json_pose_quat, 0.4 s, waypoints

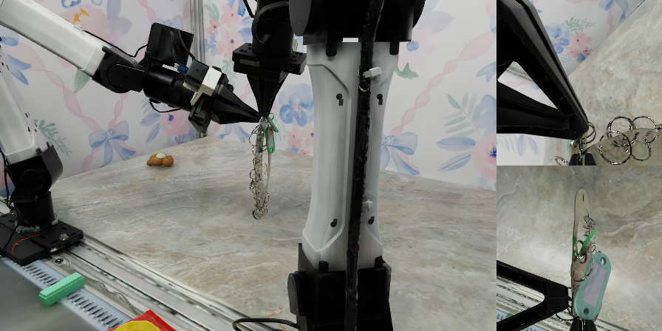R 219 -62 248, 12 21 -97, 32 -93 -16, 2. L 227 -29 230, 28 -93 -25, -60 4 -80, 2. Camera -304 -423 361, 76 57 -31, 60 -80 -1
{"right": {"position": [0.219, -0.062, 0.248], "rotation": [0.096, -0.980, -0.157, -0.079], "gripper": 0.002}, "left": {"position": [0.227, -0.029, 0.230], "rotation": [0.096, 0.342, -0.714, 0.603], "gripper": 0.002}}

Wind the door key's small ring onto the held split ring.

{"right": {"gripper": 0.000}, "left": {"position": [0.228, -0.030, 0.229], "rotation": [0.097, 0.343, -0.714, 0.602], "gripper": 0.000}}
